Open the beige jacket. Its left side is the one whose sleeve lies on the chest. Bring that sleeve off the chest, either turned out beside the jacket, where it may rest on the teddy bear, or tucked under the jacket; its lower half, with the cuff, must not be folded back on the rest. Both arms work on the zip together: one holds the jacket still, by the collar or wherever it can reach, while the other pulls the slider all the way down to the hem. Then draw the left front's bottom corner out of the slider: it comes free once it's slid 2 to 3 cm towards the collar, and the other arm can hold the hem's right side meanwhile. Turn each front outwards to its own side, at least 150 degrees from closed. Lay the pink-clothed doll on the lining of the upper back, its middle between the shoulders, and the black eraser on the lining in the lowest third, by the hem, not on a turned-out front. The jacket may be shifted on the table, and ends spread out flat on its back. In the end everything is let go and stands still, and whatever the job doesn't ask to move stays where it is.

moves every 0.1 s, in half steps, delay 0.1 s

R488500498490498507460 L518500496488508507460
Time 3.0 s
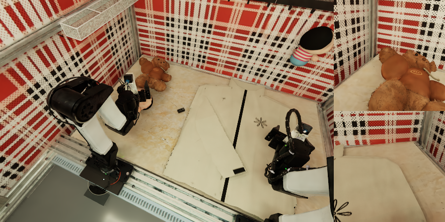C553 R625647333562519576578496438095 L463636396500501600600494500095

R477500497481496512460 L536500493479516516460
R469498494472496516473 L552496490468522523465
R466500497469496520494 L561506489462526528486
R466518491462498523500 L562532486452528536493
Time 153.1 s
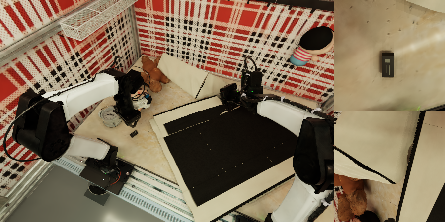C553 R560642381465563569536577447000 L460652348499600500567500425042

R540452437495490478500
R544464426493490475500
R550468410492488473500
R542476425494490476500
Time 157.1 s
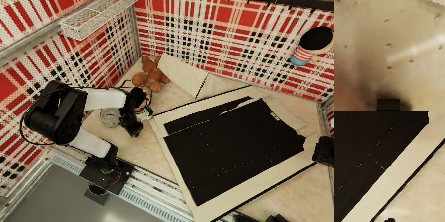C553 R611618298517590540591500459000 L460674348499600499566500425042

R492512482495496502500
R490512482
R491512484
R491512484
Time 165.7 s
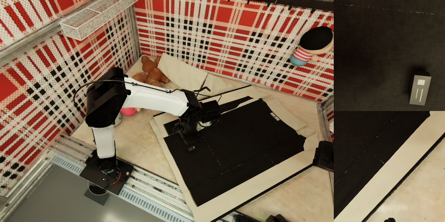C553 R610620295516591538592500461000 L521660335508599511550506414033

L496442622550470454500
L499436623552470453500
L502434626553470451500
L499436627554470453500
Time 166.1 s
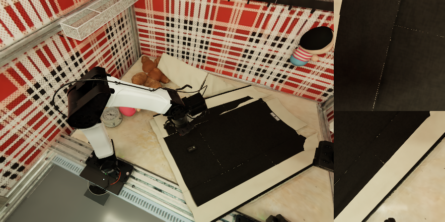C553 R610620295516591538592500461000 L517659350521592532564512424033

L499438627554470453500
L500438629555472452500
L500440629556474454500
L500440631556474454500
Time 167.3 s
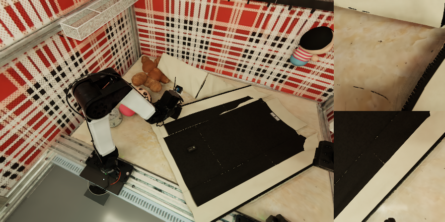C553 R610620295516591538592500461000 L510667387534558574588508453033

L498438571539484474500
L498436566535486476500
L491446565532484479500
L487452560529484481500
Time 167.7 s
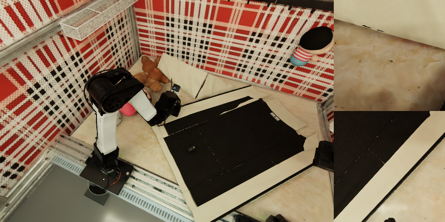C553 R610620295516591538592500461000 L511668393535548580590505457033

L489450555528486484500
L490448552528488484500
L489448550526488484500
L489448550525488487500
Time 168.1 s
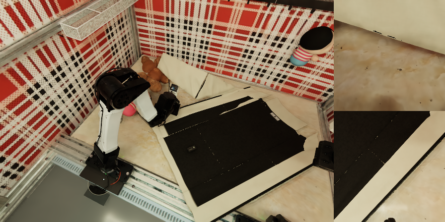C553 R610620295516591538592500461000 L510669397535543583592503460033

L490448548525488487500
L492446543523488488500
L493446538520490491500
L493448534518490492500
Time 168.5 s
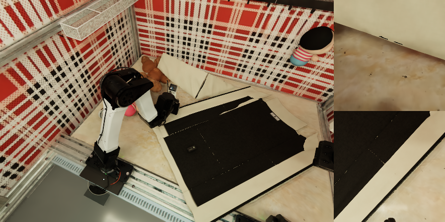C553 R610620295516591538592500461000 L510669398535540585592502461033

L493448534516490493500
L493448534516490493500
L492450532516490493500
L492454527515492494500
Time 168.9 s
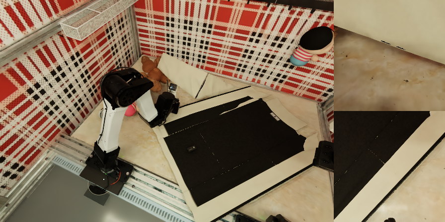C553 R610620295516591538592500461000 L509667400534537587593502463033

L495466518511496495500
L500476509507498497500
L502480504
L503484501
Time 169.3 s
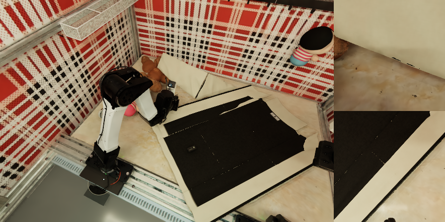C553 R610620295516591538592500461000 L508664403532533589594502466033

L503488501
L502494499
hold
hold
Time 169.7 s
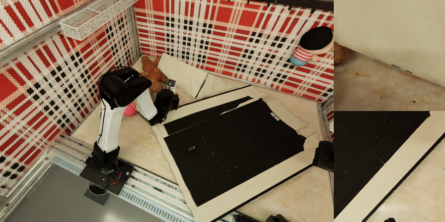C553 R610620295516591538592500461000 L509662403532532589594502466033

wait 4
L502504499
L502504499
hold
L501504497
hold
hold
L508516514498500501467
L513530529498502501467
L518544542498502501486
L514562546
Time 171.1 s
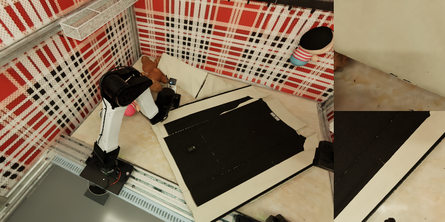C553 R610620295516591538592500461000 L511662407532530590594501466000

L513558545
L518544547
L519528548
L516528547
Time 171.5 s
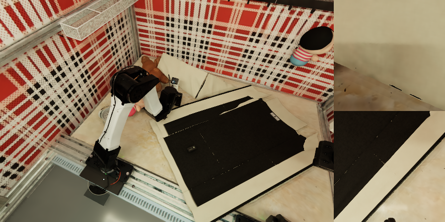C553 R610620295516591538592500461000 L514667415533530590594500466000

L513532545496500506500
L510540544494500507500
L505536526492502508500
L498526510492502508500
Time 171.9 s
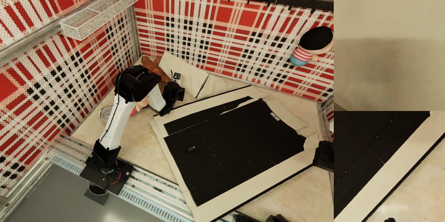C553 R610620295516591538592500461000 L517666423533528590594499466000

L491518493492502508500
L490508487492502508500
L487498484494500507500
L485488480
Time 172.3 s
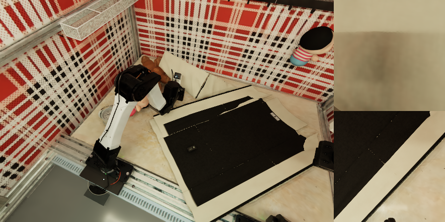C553 R610620295516591538592500461000 L517668422532531589594500466000

L485484480
L486488478
L487496475
L487500475
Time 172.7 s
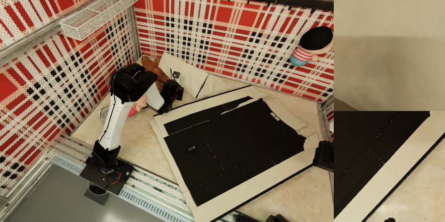C553 R610620295516591538592500461000 L514664419532531589594500466000

L487504480
L487502480
L488500481
L489496481
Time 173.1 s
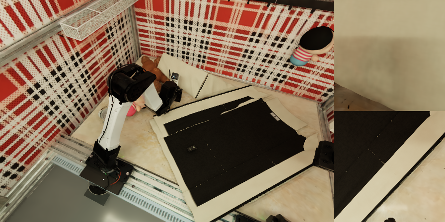C553 R610620295516591538592500461000 L512666417532534589594501466000

L494492485
L496490491
L499490494
L500492496
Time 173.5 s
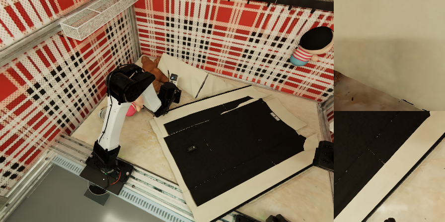C553 R610620295516591538592500461000 L511665416532534589594501466000

L499494494
L499494494
L500494496
L499494498
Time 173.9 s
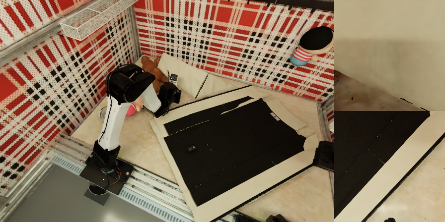C553 R610620295516591538592500461000 L512665415532533589594501465000

L498496501
hold
hold
hold
